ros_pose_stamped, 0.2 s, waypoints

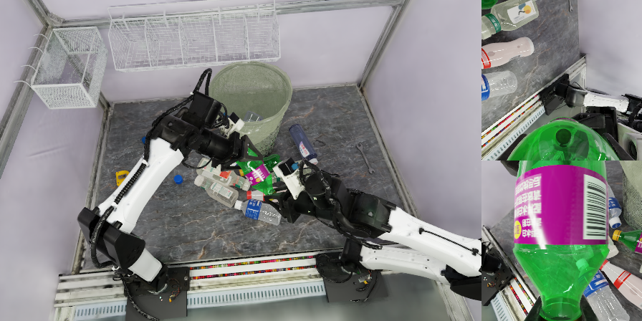R 155 -58 253, 45 72 -52, 66 -67 -35, 29. L 238 -12 303, -12 -78 -61, -12 -60 79, 57. Camera -110 32 940, 48 -2 -87, -9 -100 -2
right_pose: {position: {x: 0.1549, y: -0.0583, z: 0.2532}, orientation: {x: -0.836, y: -0.253, z: -0.368, w: 0.319}}
right_gripper: {position: 0.0287}
left_pose: {position: {x: 0.2384, y: -0.0118, z: 0.3035}, orientation: {x: 0.893, y: -0.080, z: -0.030, w: 0.442}}
left_gripper: {position: 0.0574}

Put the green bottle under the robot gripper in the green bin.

right_pose: {position: {x: 0.1558, y: -0.0586, z: 0.2550}, orientation: {x: -0.835, y: -0.249, z: -0.372, w: 0.320}}
right_gripper: {position: 0.0000}
left_pose: {position: {x: 0.2381, y: -0.0105, z: 0.3132}, orientation: {x: 0.890, y: -0.084, z: -0.011, w: 0.449}}
left_gripper: {position: 0.0164}
